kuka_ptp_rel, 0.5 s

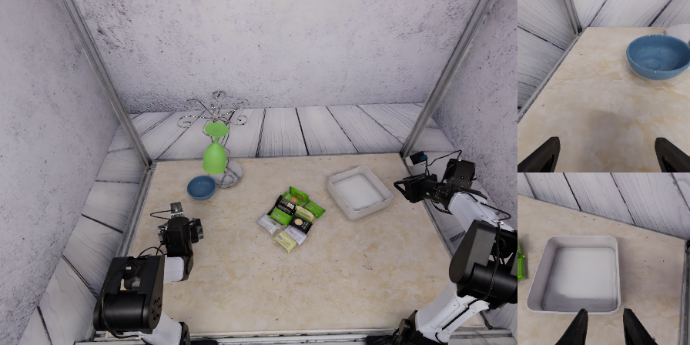R joints -24 100 72 -18 -37 -31, 453 -405 171, 75 31 -59, 37 -93 -2, 33. L joints 0 90 24 36 -17 -2, 379 355 77, 84 29 -46, 27 -96 -12, 86. Camera -122 72 898, 66 0 -75, -2 -100 -2

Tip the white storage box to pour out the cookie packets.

END
